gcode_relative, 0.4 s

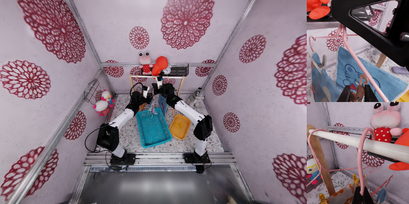R 489 54 390, 78 62 -3, 62 -78 -5, 4. L 446 64 307, 68 -71 -15, -69 -70 17, 22. Camera -112 56 891, 63 0 -77, 0 -100 0

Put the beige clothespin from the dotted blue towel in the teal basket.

T1 G91 G1 X0.0 Y0.0 Z0.0 A0.0 B0.0 C0.0 S0.0
T2 G91 G1 X0.2 Y-0.1 Z0.3 A0.0 B0.0 C0.0 S20.7
